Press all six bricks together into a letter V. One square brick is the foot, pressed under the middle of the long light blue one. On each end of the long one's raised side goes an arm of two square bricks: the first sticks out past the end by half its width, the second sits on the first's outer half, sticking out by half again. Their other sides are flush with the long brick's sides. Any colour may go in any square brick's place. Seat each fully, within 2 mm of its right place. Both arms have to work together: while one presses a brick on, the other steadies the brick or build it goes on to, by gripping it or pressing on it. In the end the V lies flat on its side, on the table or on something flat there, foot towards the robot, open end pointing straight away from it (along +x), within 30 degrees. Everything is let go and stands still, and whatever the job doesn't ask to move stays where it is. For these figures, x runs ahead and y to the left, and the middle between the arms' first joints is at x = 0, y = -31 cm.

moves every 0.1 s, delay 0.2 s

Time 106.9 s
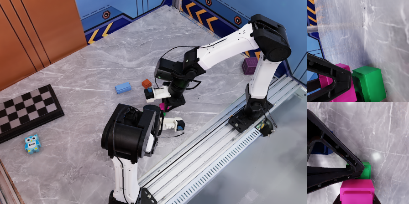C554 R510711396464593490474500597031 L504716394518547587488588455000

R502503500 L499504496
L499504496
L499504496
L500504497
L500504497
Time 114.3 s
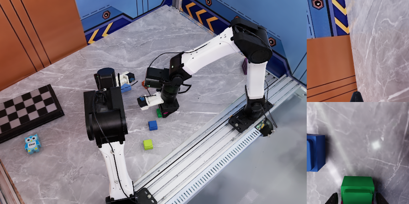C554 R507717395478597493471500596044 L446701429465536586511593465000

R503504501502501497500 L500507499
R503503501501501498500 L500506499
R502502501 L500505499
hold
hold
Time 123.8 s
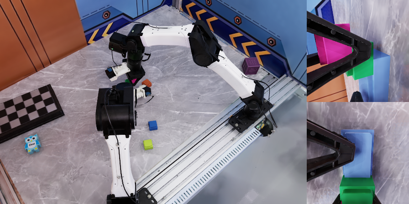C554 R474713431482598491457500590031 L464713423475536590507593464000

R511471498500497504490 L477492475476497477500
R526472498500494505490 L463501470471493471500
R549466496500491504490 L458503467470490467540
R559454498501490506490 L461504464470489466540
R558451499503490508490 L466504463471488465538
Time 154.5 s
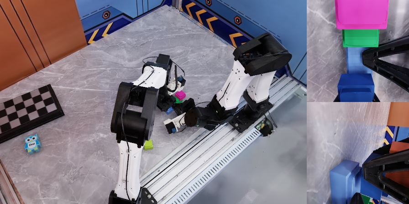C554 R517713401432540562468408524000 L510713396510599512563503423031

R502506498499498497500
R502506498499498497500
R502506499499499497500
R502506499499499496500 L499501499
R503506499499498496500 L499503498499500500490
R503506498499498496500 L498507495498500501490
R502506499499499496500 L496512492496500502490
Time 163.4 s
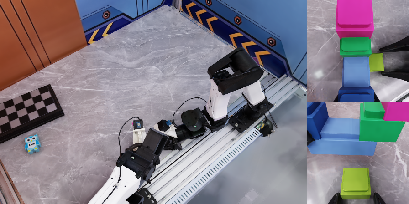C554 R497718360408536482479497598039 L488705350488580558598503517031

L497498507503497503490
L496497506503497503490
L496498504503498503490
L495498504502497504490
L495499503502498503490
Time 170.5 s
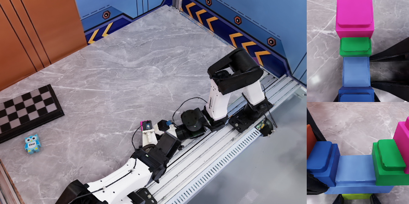C554 R497719360408536481479497598031 L495710354486577563598502519031

L500526472482506501490
L500525472482506501490
L500524472483506501490
L500524473483506501490
L500524472483506501490
L500524472483506501490
L500524473483506501490
R500500501500501500517 L500505493495503500490
R501500502500501500517 L501485513507499499490
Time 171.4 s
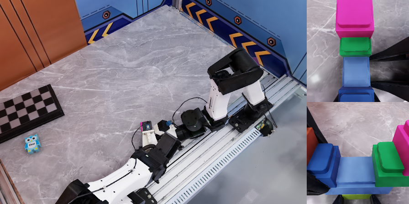C554 R497719360409536481478497598031 L495711354486577562598502520031

R510499501501501499511 L502486513507499499490
R519499500 L501489510505499500490
R525494500501501498500 L502490510505499499490
R526488498 L502490509505499499490
R515488499500505498512 L502490509505499499490
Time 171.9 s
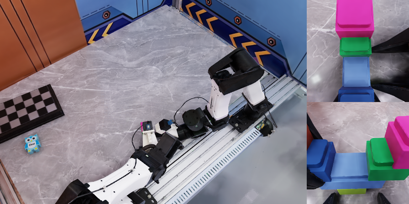C554 R499719362408536484481495598048 L495711354486577562598502519031

R503488501499509499512 L502490509505499499490
R497493503500516499506 L505483504501504496490
R493494504500520499500 L508476499497509493490
R492490501499521500500 L514469500499518481490
R492488502499521500500 L520466500502525471490
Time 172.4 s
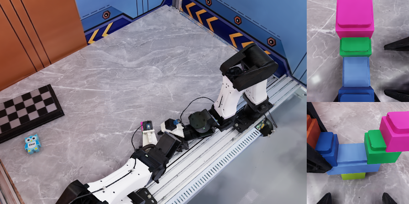C554 R504717362408539493489493599059 L495710354488578562598502517031

R494487501498518501500 L513472500506530466490
R495488499498514501500 L511479499509536464490
R497490498498509501500 L508491495509536461490
R497490496497505502500 L511493494511538456490
R498490495497503502500 L506502495507527459490
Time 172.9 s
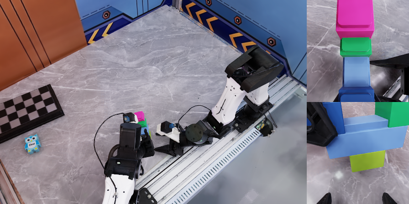C554 R501715360409539511509493599059 L490700357521572566594467505031

R498489495497501502500 L495509498502515465490
R498490495497501502500 L500498502507511478490
R498489495497500502500 L504484508513510490490
R498488495497500503500 L506483506512507498490
R498488494497500503500 L506484505509505497490
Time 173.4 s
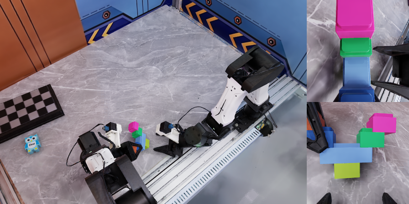C554 R501715360410540514513493599059 L485709354558561554572431499031

R498489494498500503500 L505485505507503497490
R498493496 L504486505507503497490
R499497499 L503487504505502497490
L502491503503501497490
L502495501
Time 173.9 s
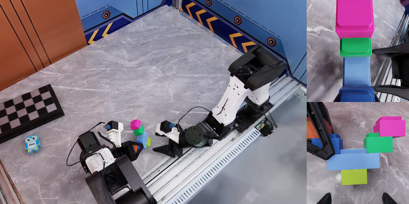C554 R500712359409538513513495599059 L486707355561557555572431491031

L502498500
hold
hold
hold
hold
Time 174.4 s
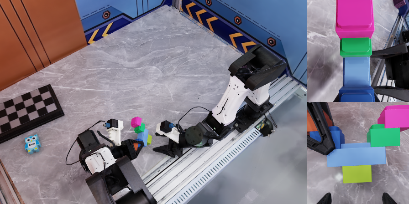C554 R500712359409538514513495599059 L487704355562554556571430489031

hold
R496500499500494500500
R491499497500489499500
R487502498500491499500
R485504501500495500500
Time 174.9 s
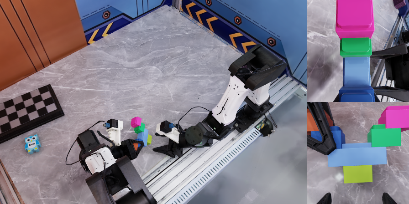C554 R499712359409539512511495599059 L487704355562554556570430490031

R490505498500497500500
R495507498
R499511498501497498500
R500511499501497498500
R497509499501497497500
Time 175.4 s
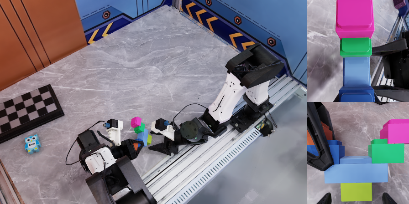C554 R496711360408538510509496600059 L487704355562554556570430490031

R493506499501497497500
R492504499501498498489
R493503499501498498489
R497506500501498498493
R499508500501498497500
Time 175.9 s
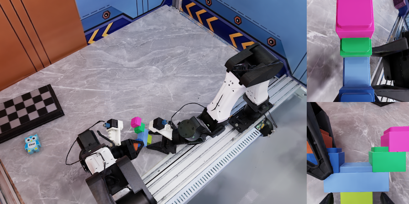C554 R493710360408537509509496600052 L487704355562554556570430490031

R500508499501498497500
R500508498501497497500
R500507498501497498500
R500506499501498498500
R500506499
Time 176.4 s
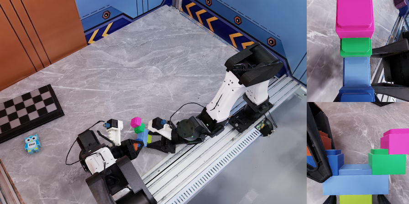C554 R493710360408538509508496600048 L487704355562554556570430490031

R500506499
R500505500
R500505501
R500503501
hold
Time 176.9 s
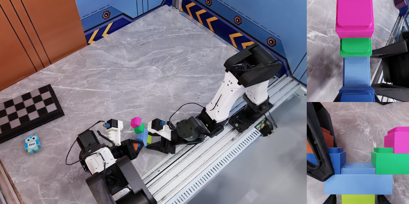C554 R493711360408539508507495600048 L487705355562554556570430490031

hold
hold
hold
R500499500500500500472
R500499500500500500472
R500499500500500500485
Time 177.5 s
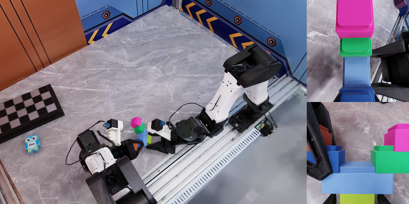C554 R493712360409540508507495600042 L487705355562554556570430490031

R500499500500500500490
R500499500500500500490
R500499500500500500490
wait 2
L501500498500502500526
L503500496499502500526
L501494486498504499518
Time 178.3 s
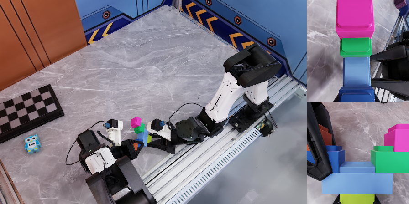C554 R493712360409540508507495600031 L487705355562554556571430490035

R500498499 L499488477497506497500
R501502500499500499490 L488475471499505497500
R503506501499500497490 L481464468501505496500
R508509503496505486490 L476464471500498495500
R513511505492511477490 L475468474499492495500
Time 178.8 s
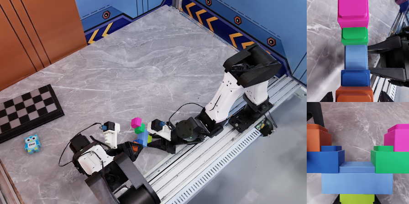C554 R493712360409541508506494600031 L482702350562556555572431489056

R513500505486518472490 L470468474499484495494
R513491506483524470490 L463465473498478495494
R515494509484528468490 L462467476499477496500
R519502513486531466490 L468471480499480496500
R525513515489533465490 L481479486499487496500
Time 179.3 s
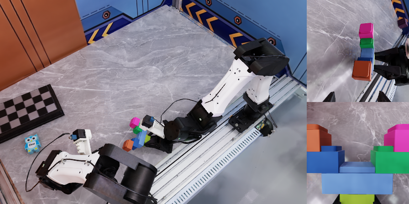C554 R491709358422561513520505598031 L463690342545555571573432506050

R527522515492535465490 L487484490499490496500
R529530515496536465490 L495489494499495496500
R529528514498536467490 L500492496499498495500
R524522512500530474490 L503493497499499495500
R519518511501524480490 L503494498499500496500
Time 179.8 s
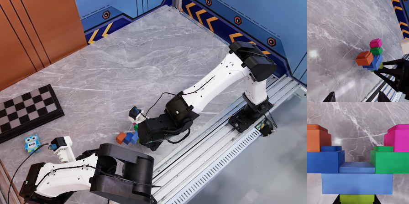C554 R489707358452585524557509582031 L453685338531554578572433518050

R516520510502515487490 L502494498499499496500
R512522508503508492490 L502494498499500496500
R512521507503504494490 L502495498499500496500
R512519507503502494490 L502497498499500497500
R512517507503502494490 L502499499
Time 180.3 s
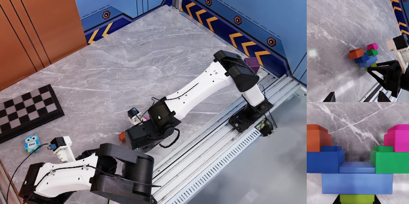C554 R490711358471591530574501567031 L453684338532554578571432519050

R512516508504502494490
R512515508504502494490
R511514508504502495490
R511513508504502495490
R511513508504502495490
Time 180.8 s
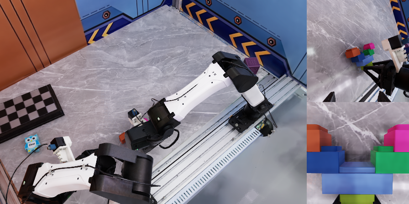C554 R490712358472591530574501567031 L454684337533554577569430519050

R511511507504501495490
R508507506503501496490
R505502505
R502499503
R501499502
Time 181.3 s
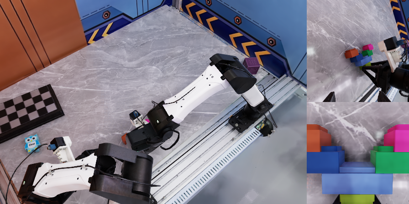C554 R492716359475592532575497566031 L454684337533554577569430519050

R500499502
hold
hold
hold
R500500500500500500524
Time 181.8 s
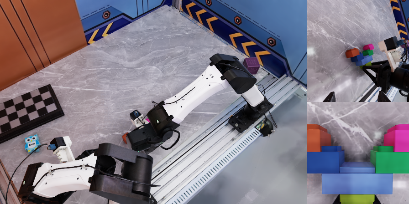C554 R493716360476591533575496566031 L454684337533554577569430519050

R501501500500500500524
R501501500500500500517
hold
R503491496
R505482493
